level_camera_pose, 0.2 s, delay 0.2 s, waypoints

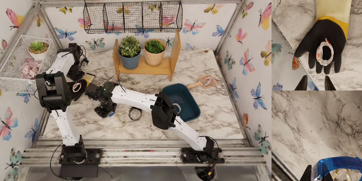R -183 803 383, -23 97 3, 60 12 79, 14. L -380 760 587, -34 93 12, 82 35 -45, 25. Camera 883, -2 83 55, 100 2 0
R454701346477597503560512579014 L405690397466593512582535455025

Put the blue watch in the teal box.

R454699346477597504560511579010 L405690397467594511582534455026
